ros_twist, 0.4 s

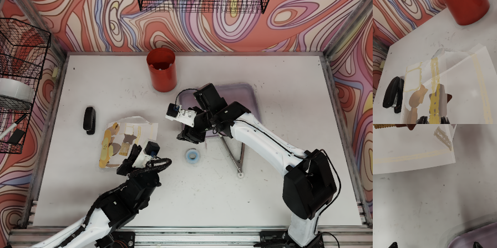R 349 50 113, 8 63 -77, 98 -20 -7, 61. L 277 193 142, 93 15 -34, -8 -82 -57, 13. Camera 34 34 906, 39 0 -92, 0 -100 0

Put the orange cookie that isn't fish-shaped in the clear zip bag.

right_twist: {linear: {x: 0.052, y: -0.116, z: -0.017}, angular: {x: -0.11, y: 0.04, z: -0.43}}
right_gripper: {position: 0.066}
left_twist: {linear: {x: -0.001, y: 0.000, z: -0.002}, angular: {x: 0.00, y: 0.00, z: 0.00}}
left_gripper: {position: 0.000}
